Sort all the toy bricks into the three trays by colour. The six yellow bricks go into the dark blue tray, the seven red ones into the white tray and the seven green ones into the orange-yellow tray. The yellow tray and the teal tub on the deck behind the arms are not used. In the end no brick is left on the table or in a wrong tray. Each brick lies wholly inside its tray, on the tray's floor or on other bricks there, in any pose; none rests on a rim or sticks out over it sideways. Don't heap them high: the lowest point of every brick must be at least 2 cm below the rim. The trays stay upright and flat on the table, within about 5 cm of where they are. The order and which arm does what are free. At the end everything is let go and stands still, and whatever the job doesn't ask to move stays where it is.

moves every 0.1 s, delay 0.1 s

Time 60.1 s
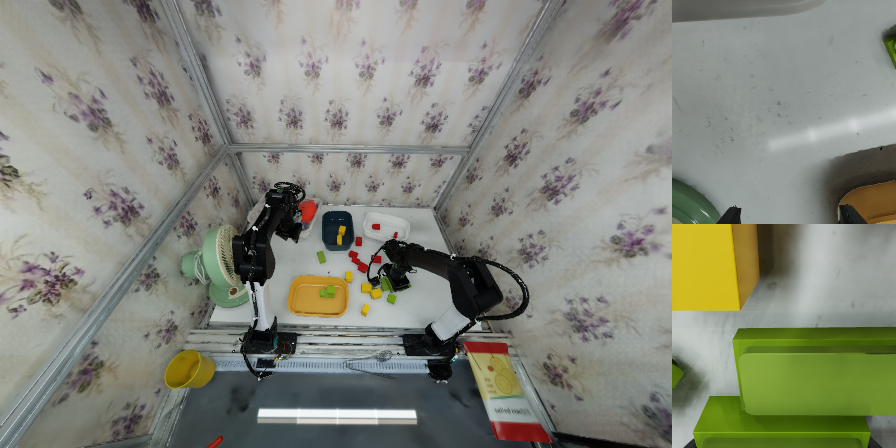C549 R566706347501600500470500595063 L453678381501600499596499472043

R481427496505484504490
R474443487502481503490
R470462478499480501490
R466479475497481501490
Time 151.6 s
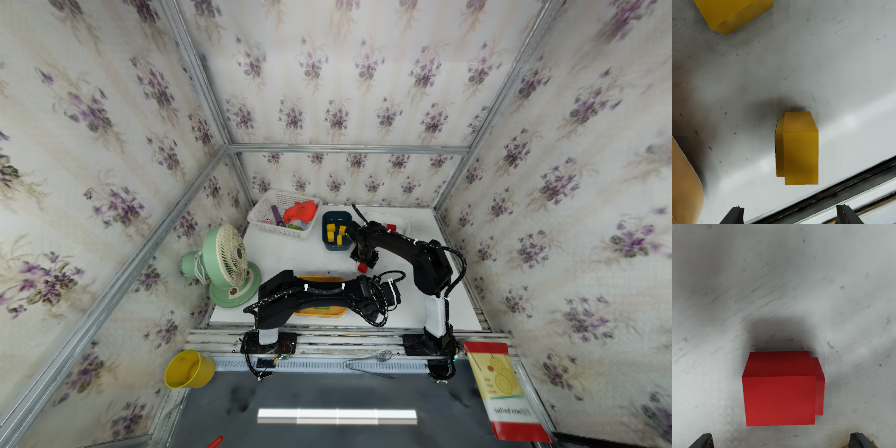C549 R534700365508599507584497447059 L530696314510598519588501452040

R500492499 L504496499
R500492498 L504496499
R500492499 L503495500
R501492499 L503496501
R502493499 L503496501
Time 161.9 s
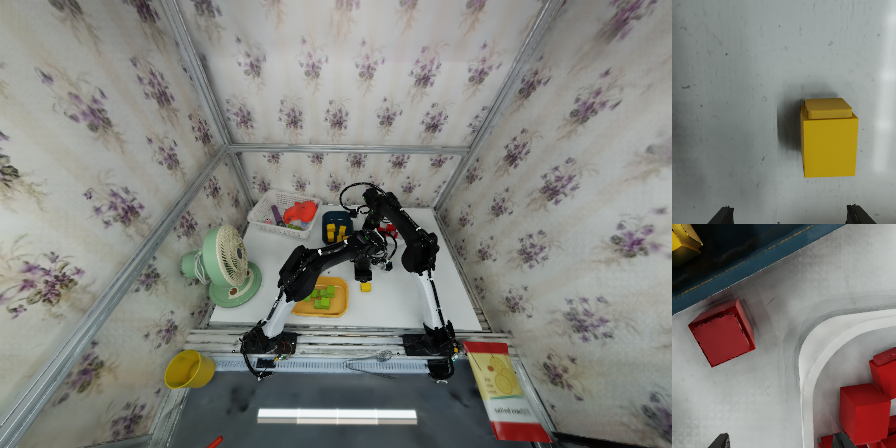C549 R542689407493597522534482592044 L533697346512599499497499400049

R482500487499482500500 L504486485501497499500
R479502485498481500500 L504489487501497499500
R478501485498480500500 L503492488
R481501486498483501500 L503491490
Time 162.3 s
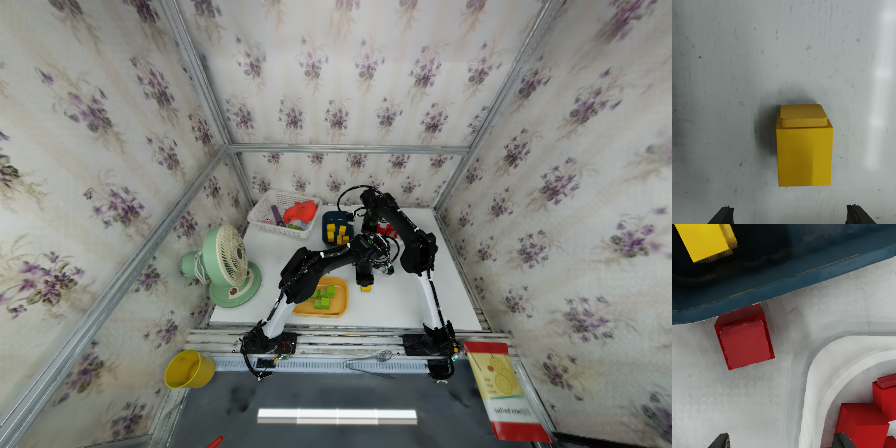C549 R538690405492598520517481597044 L533699343509600497499497400049

R483505488498485501500 L504491494502498498500
R485508490498486501500 L506490497502499497500
R487508492498489502500 L506490498502499496500
R487507494499492503500 L506492498502499497500
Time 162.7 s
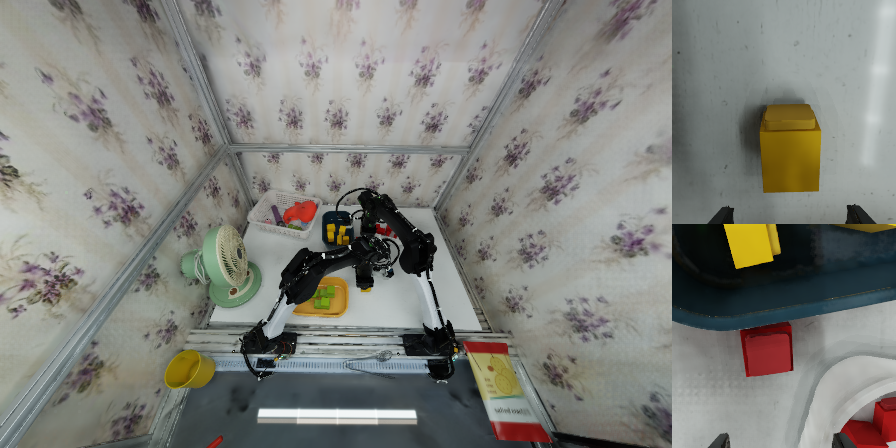C549 R537691403492598518507482598044 L533700342509600497500498400049

R486508495499494503500 L505494498502499497500
R487506495499496503500 L505494498502499497500
R487504497499497504500 L505493497502499497500
R487506496499497504500 L505491497502499497500
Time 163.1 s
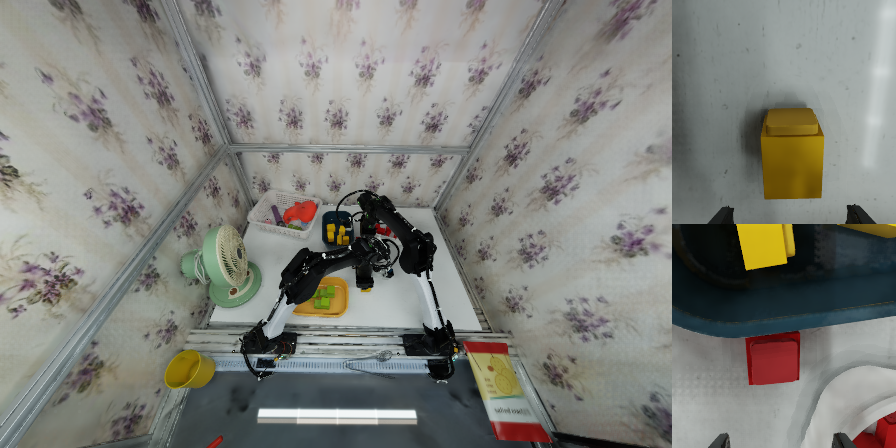C549 R537693403492598518504482598044 L533701342509600498500498400049

R488506495498497503500 L505490497502499497500
R488506495498498503500 L505489497
R488503495498498503500 L505489497
R488502495499498503500 L504489498
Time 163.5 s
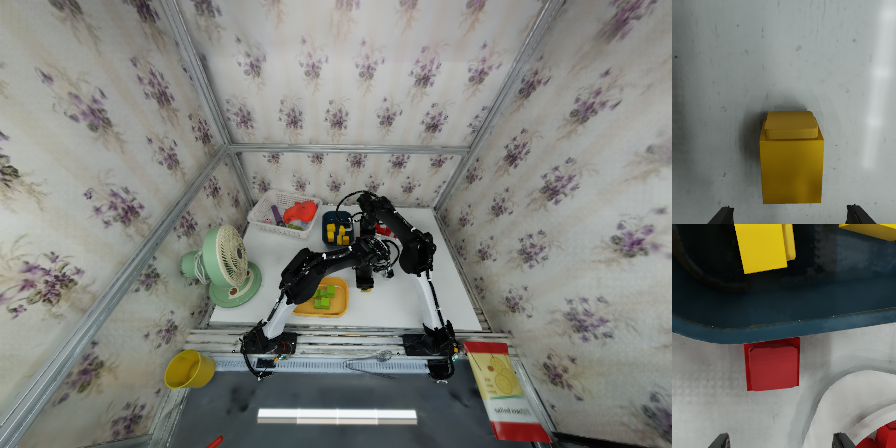C549 R537695403492598518504482598044 L533701342510600498500498400049

R488502495499498503500 L503489500
R488501495499498503500 L502490501
R490501495498498503500 L501494501
R494501496 L501498501
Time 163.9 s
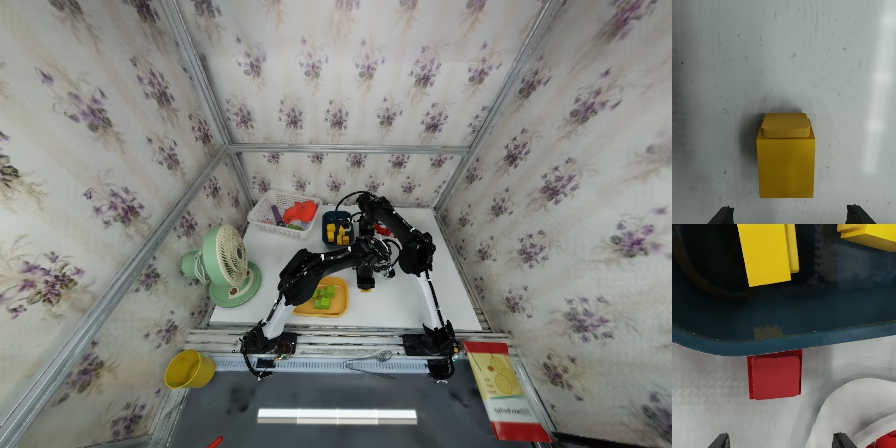C549 R534694403490598518502482598044 L534699341512599499501499400049

R498501498
hold
hold
hold
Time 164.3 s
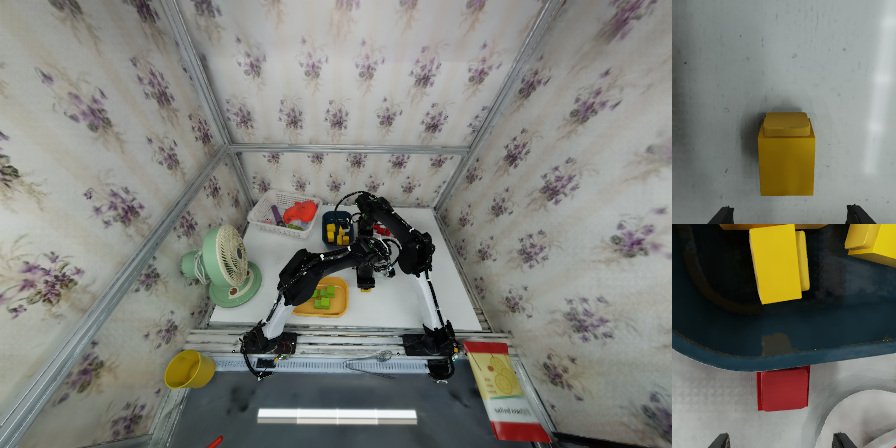C549 R533695402488598517502483599044 L534699341512599499501499400049

hold
R499510502499502501504 L502509501
R498517503498503502500 L503517501
R496521505498503503500 L503522501
R496521505498503503500 L501526499
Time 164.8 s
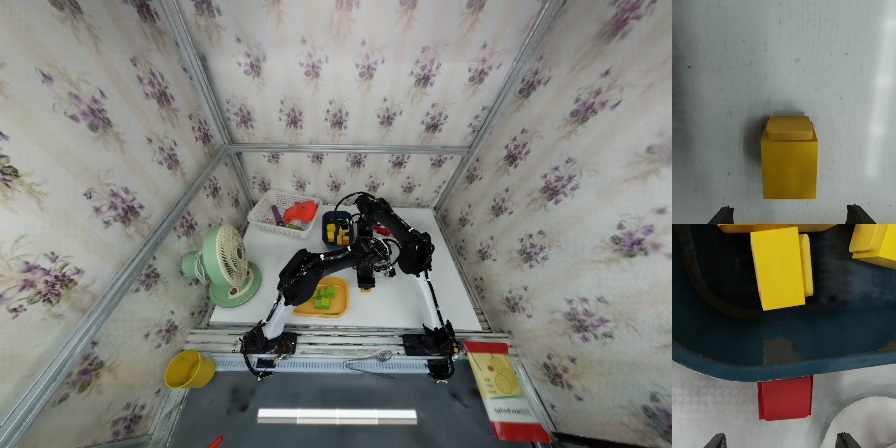C549 R532698402487598515502485599047 L535699342514599501501501400049

R496517505499503503500 L500527498498500502500
R497512505500503503500 L499526498498500503500
R497509505500503503500 L499527498498500503500
R498509505500504503500 L498528497497500504500
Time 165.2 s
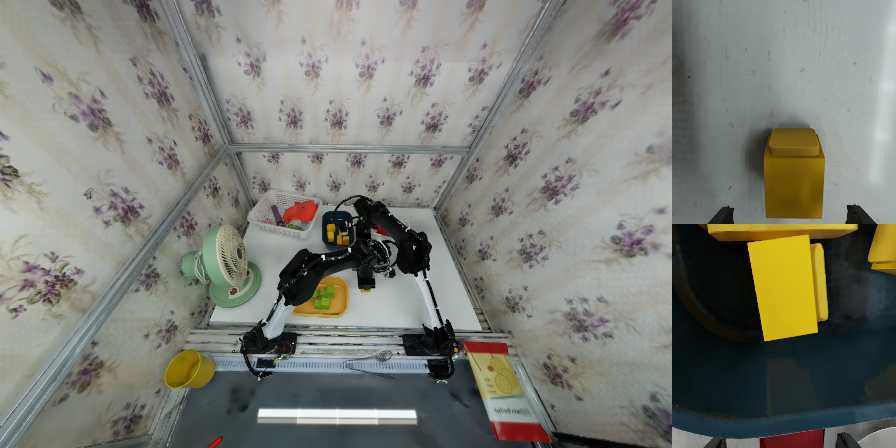C549 R531703403485598514503487599047 L536702343515599501501501400049

R499508504500503502500 L497526496497500504500
R500509503500503501500 L497526496497500504500
R500509504 L497526496497500504500
R501508503 L497525496497500504500
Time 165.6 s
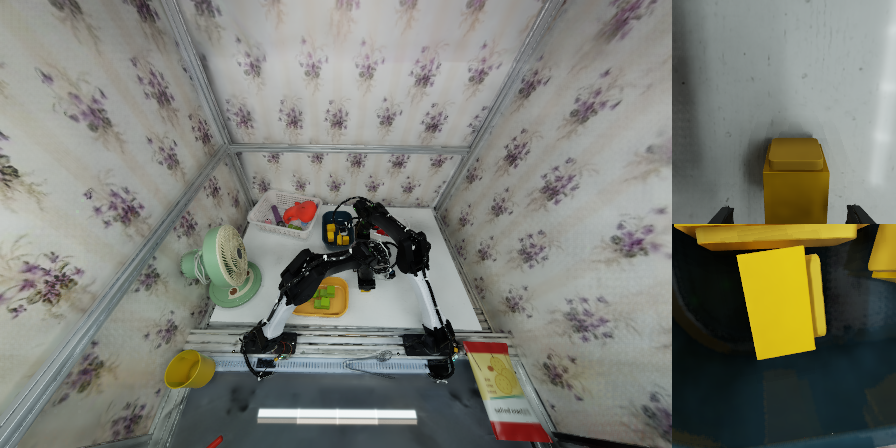C549 R530705403484598514504487599047 L536704343515599501501501400049

R501506503 L496523496497500504500
R501504502 L495521496497500504500
R501502502 L495519496497500504500
R501502502 L495519496497500504500
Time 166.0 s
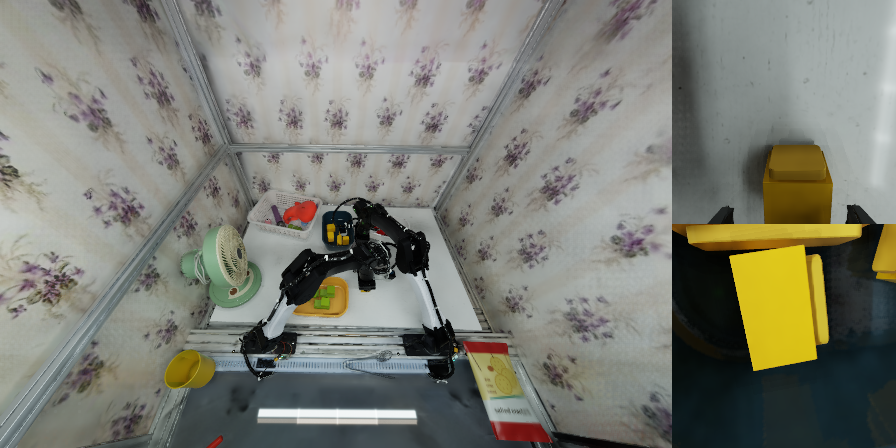C549 R530706403484598514504487599047 L536705343515599501501501400049

R502502502 L495519495497500504500
R502501502 L495517496497500504500
R502501501 L497510497
R502500501 L499503499
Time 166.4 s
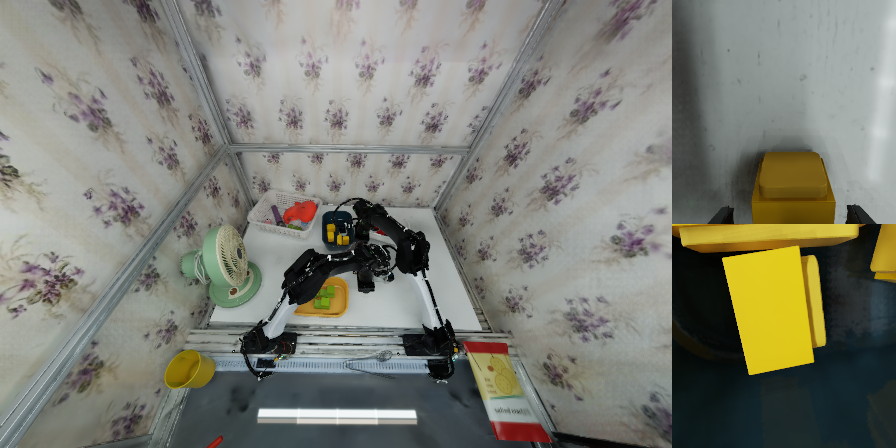C549 R530707404484598514506487599047 L535710342511599499501499400049

hold
R501498501
R500498501
R500498501
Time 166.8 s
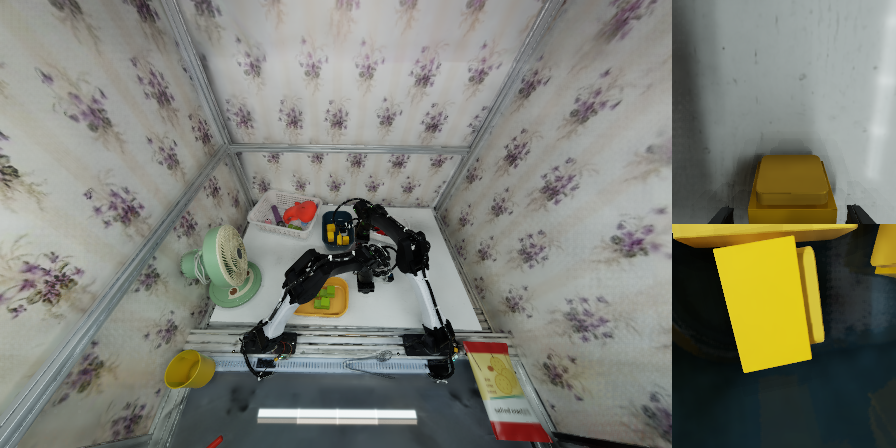C549 R531707404484598514506487599047 L535710342511599499501499400049

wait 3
R499497501501500501460
R499495501501500501460
R499480501502500501469 L500498499500500499460
R499465501503500502469 L500497500501500499460
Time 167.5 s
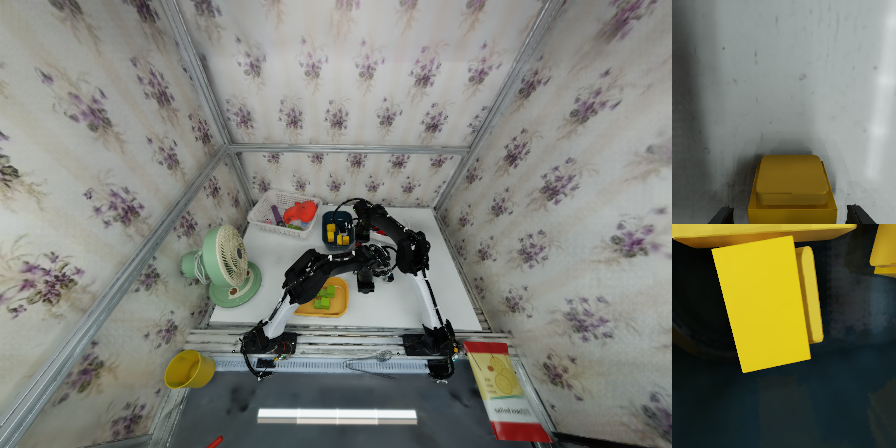C549 R531706404484598514506487599032 L535710342511599499501499400031

R499456502504500502469 L501496500501500499470
R500448501506507503490 L501475501502499497470
R503445497507513503490 L501454503503499496470
R506442497507519504490 L498439512506498495490
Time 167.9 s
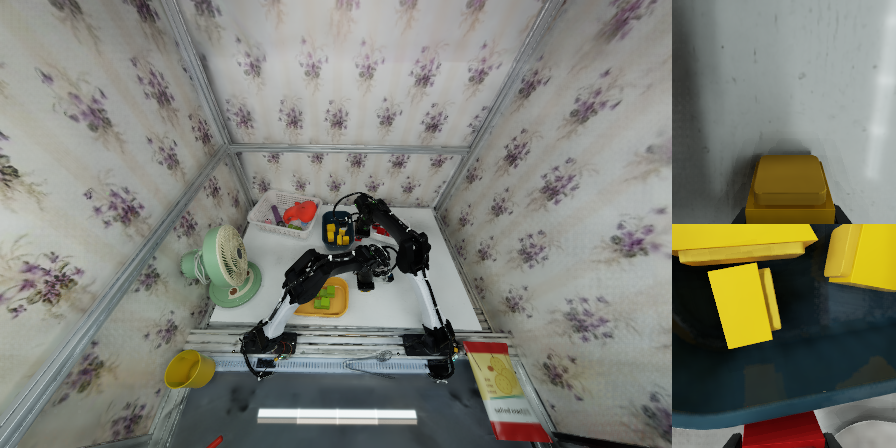C549 R530697405483597518511484598032 L534709341510599498501498400031

R507433501510522505490 L498429523509497492490
R513440510512523505490 L494438532511497492490
R517450518513524506490 L486452539510496495490
R522466526512524505490 L483466544510496497490
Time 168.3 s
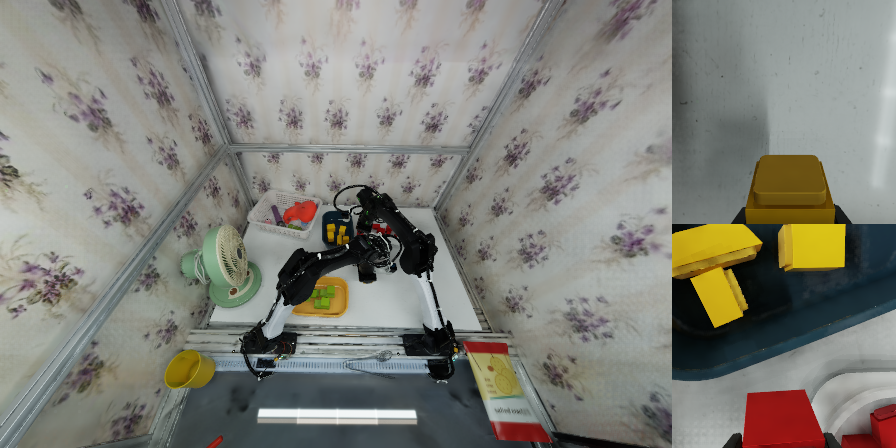C549 R532685407483595528531479593032 L535692348518598505504505400031

R526478533511525505490 L484472545511497497490
R530487537510526505490 L486476546512498496490
R529490539510525506490 L488478547512498495490
R525495540510524507490 L489479549513498495490
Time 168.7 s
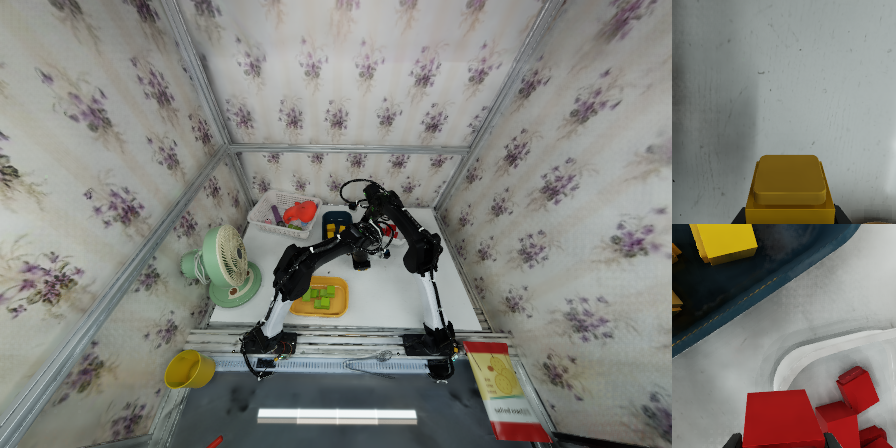C549 R542682416487592538556475579032 L529688361519597512510511401031

R523501541511523507490 L491478553514498494490
R521509542510522507490 L492481554515498493490
R521515542509521506490 L492485554514498493490
R520524539508519506490 L492489555514497494490
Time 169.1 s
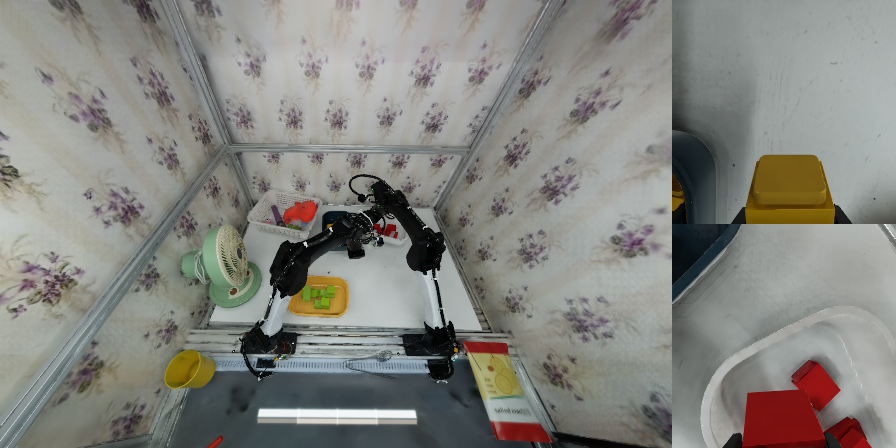C549 R550685426489588546573475564032 L525685374523595522514519403031

R519527537508518506490 L492491555514497494490
R514528530508514504490 L493493556514497494490
R509528525507511503490 L493494556514497494490
R503525518506507502490 L493493557514497494490
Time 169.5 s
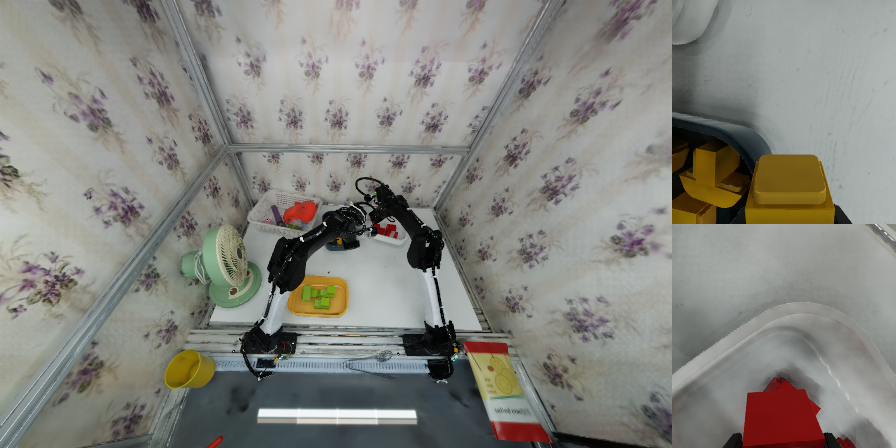C549 R554694432492587549581477554032 L521685385526592529519525405031

R500521513505504501490 L493492558515498493490
R500513511505503500514 L493492558515498493490
R501506510505502500511 L493492558515498493490
R501487508506502500510 L496491553514498493490
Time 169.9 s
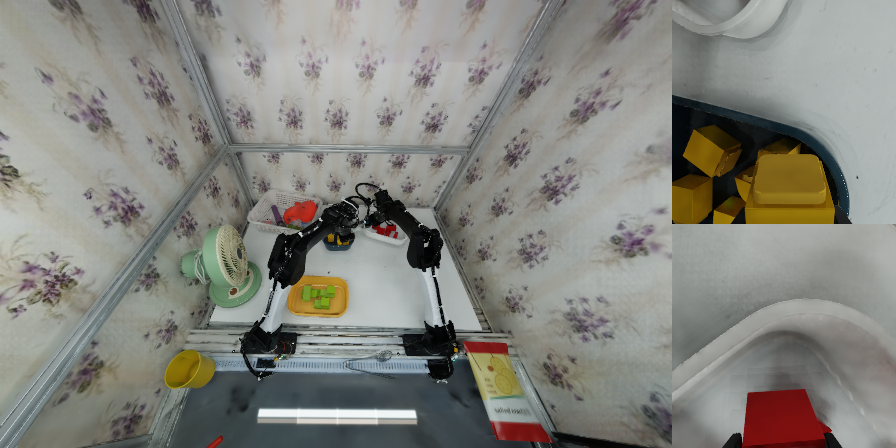C549 R554700434492586550582478552043 L517686399528588539524532409031

R502472505506502500500 L497491548513499493490
R502458503507502500500 L498491543512500493490
R505450493507502500500 L497491547512499493490
R507443483507502500500 L495492552513499492490
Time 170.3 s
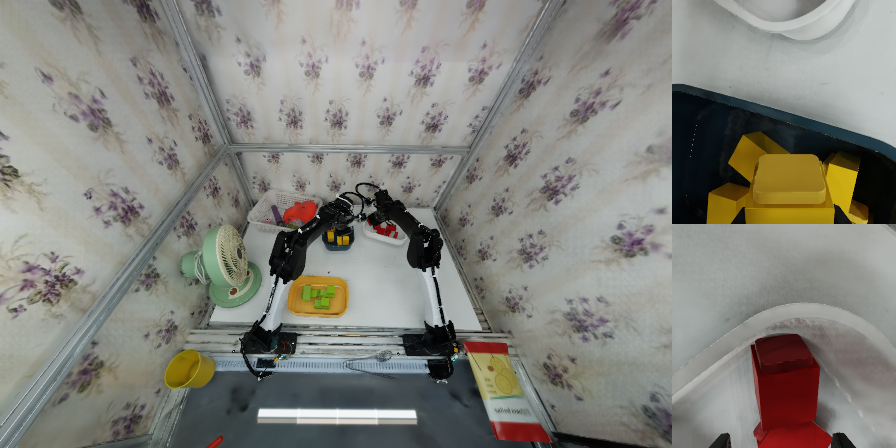C549 R555697432492586550582478552043 L515687411531583546529538412031

R509443473506502499500 L493495555513498492490
R510446468505502499500 L491498555513498492490
R509456473505502499500 L492503553512499493490
R509468477503502499500 L493507551512500494490
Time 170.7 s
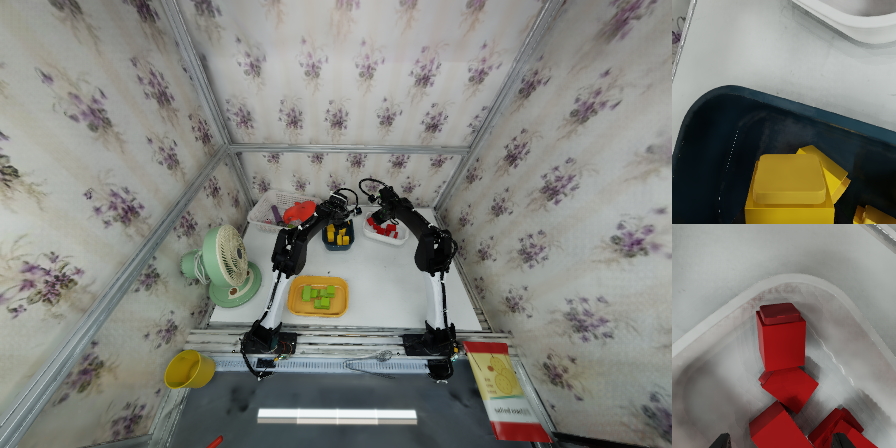C549 R557686424492586551583477551043 L512690423533579552533541415031

R507475483503502499500 L495513548511500494490
R506479486503501498500 L495517544510500494490
R505478488503501499500 L497520536509500495490
R505476490504501499500 L499522528509500496490
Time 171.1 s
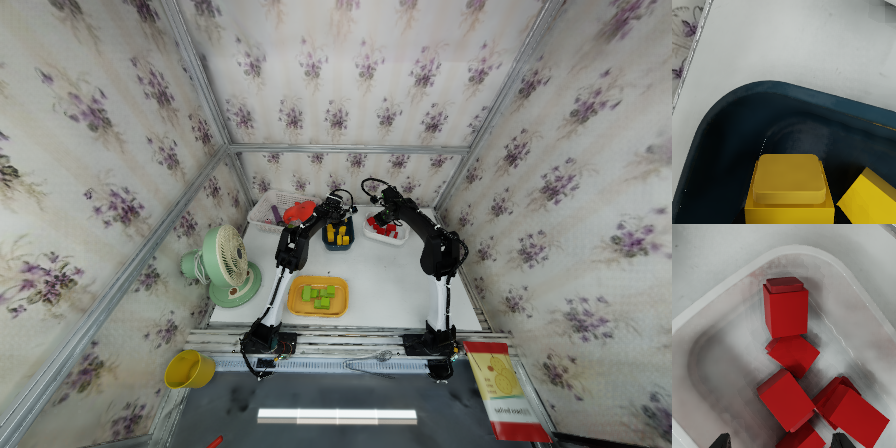C549 R559685419492587549583478551043 L509700433535577554536542417031

R504476494505501499500 L501515521508501496490
R503478496505501499500 L502512517508501497490
R502480498505501499500 L501509514506501498514
R502481498505501499500 L499507512505501498513
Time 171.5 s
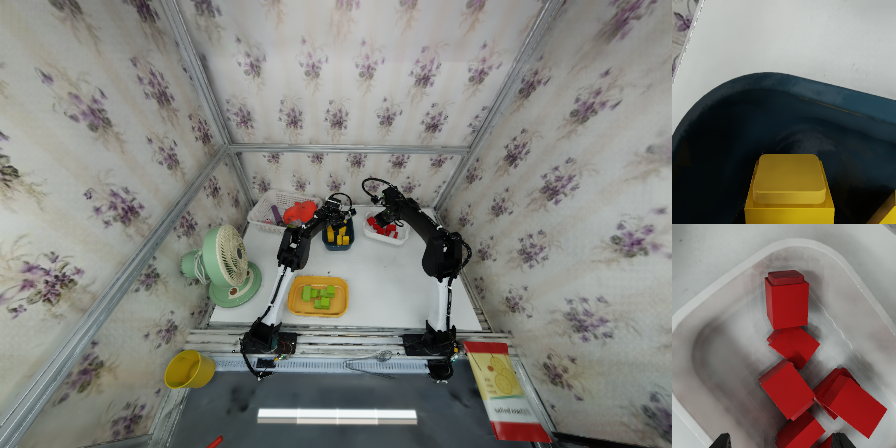C549 R559683418492587549583478551043 L510705436536574557537544418031

R502481498505501499500 L498490510506501498512
R502481498505501499500 L498473509506500498500
R501482500505501499500 L498458508507500497500
R500486501504501500500 L498457508508500497500
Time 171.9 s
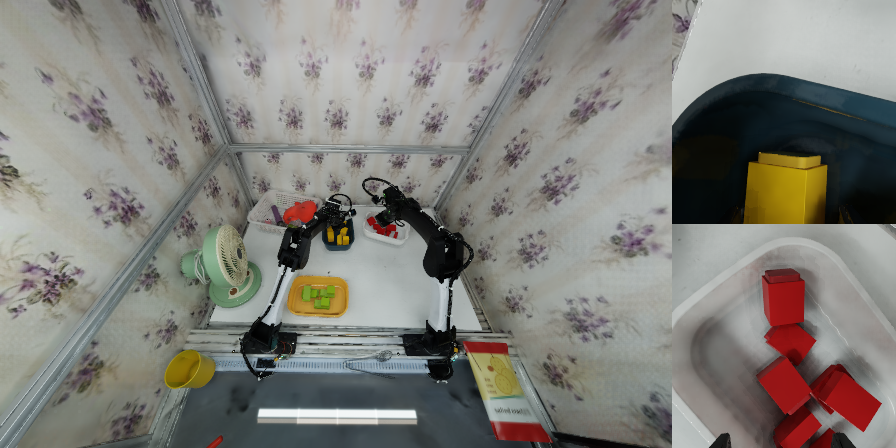C549 R560679418493585552583476550043 L510706435536575556537544418042

R499495501 L495444501509500497500
R498501501 L492433493509500497500
R497503501 L491434490509500497500
R498502501 L490439487508500497500
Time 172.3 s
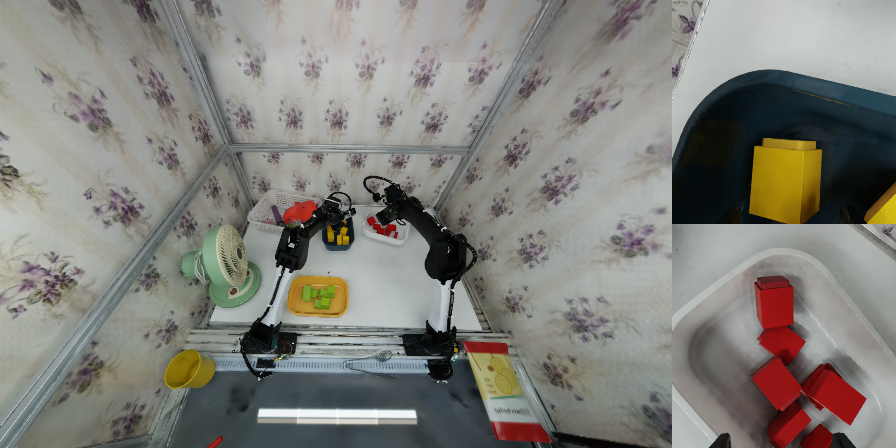C549 R560678417494585553583475549043 L509695431537573557537545419042

R498502501 L489453486506500498500
R499502501 L489466487504500499500
L490470489503500499500
L490470491504500499500
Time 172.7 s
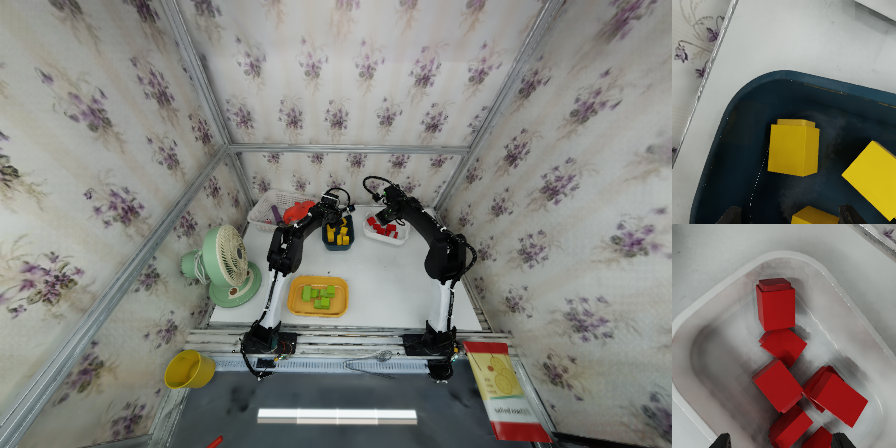C549 R560678418494584553584475549043 L507689426536574557537545419042

L491470493505500499500
L492470497505500499500
L493470499506500498500
L493472499505500498500
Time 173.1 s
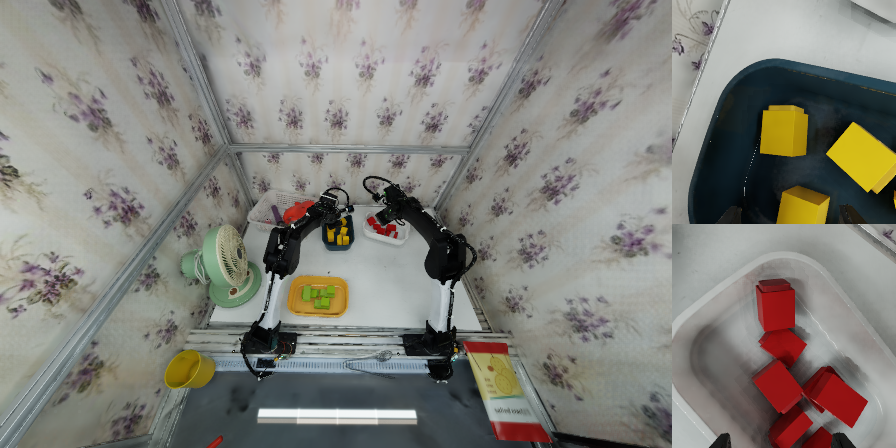C549 R560678418494584553584475549043 L505687423536575556537544418042

L493473498505500498500
L494472501506500498500
L493473500506500498500
L493473500506500498500
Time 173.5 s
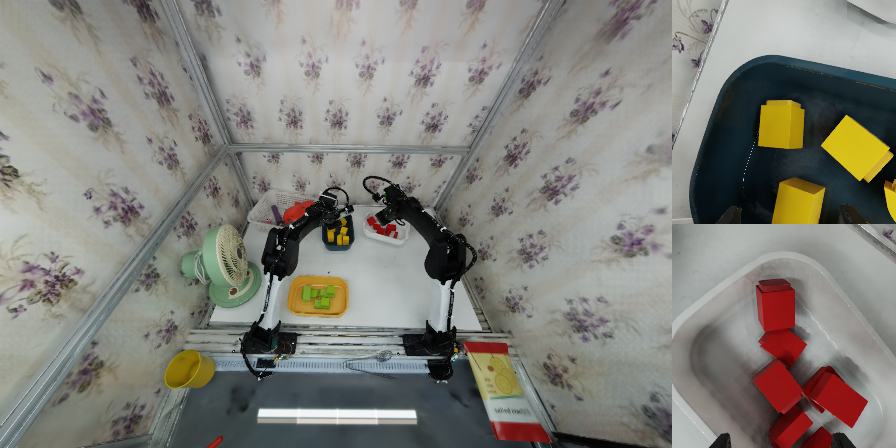C549 R560678418494584553584475549043 L504686421536575555536543418042

L494474501506500498500
L495474503506500498500
L495476505506500498500
L495477505506500498500
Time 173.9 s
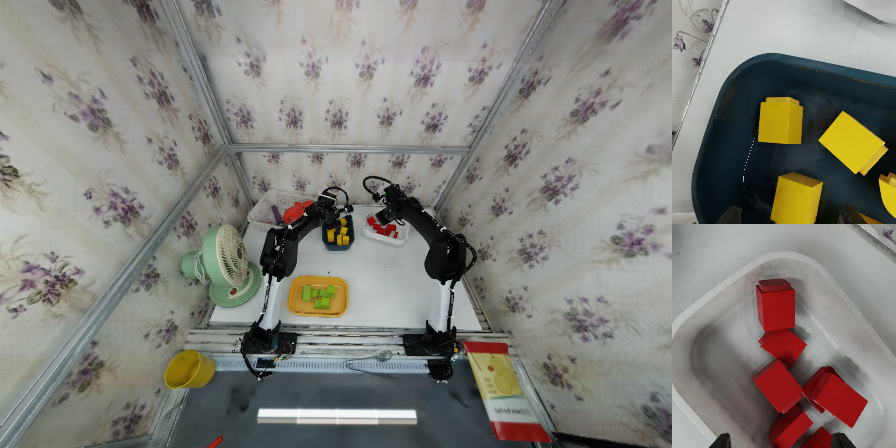C549 R560678418494584553584475549043 L504685420536575555537543418042

L496477505506500498500
L496477505506500498500
L496479505506501498500
L498485504505501499500
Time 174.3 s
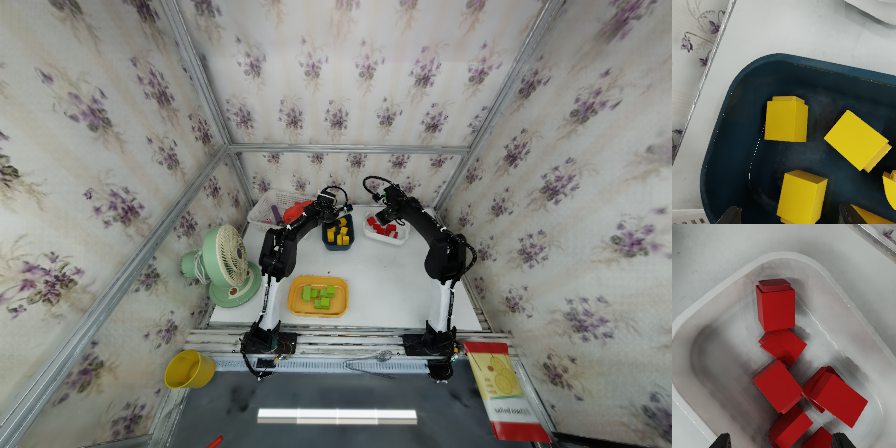C549 R560678418494584553584475549043 L503681421536573557537545419042

L501492503503501499500
L502500502
L502503501
L502503501
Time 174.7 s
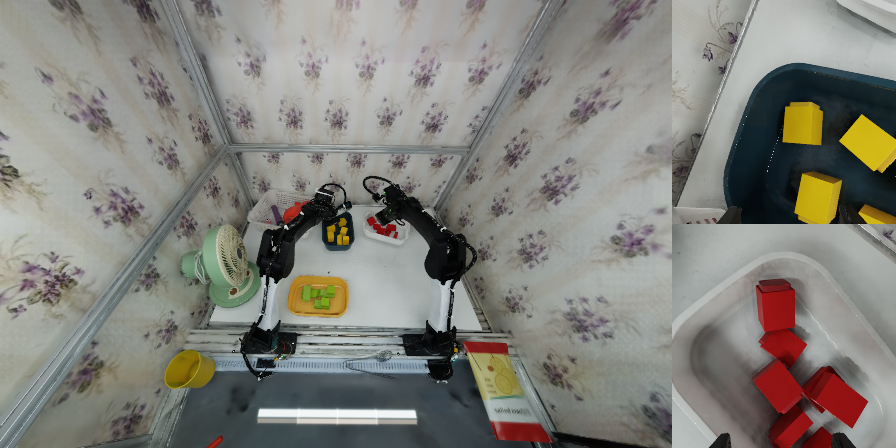C549 R560678418494584553584475549043 L502678421538571559537547420042

L501504501
L501504500
L501504500
L501504500
L501504500
L501504500
L501504500
L501504500
L501504500
L501504500
L501504500
L500504500
L500504500
L500503500
L500503500
hold
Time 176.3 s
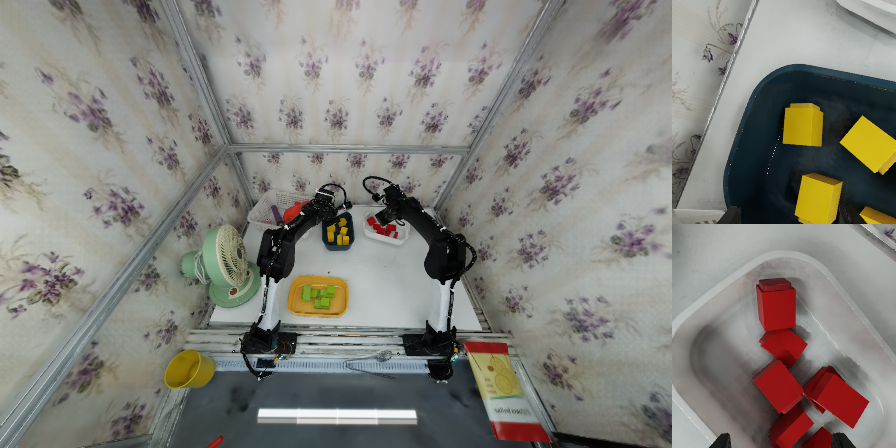C549 R559678418494584553583475549043 L503679422538571559537547420042

hold
hold
hold
hold
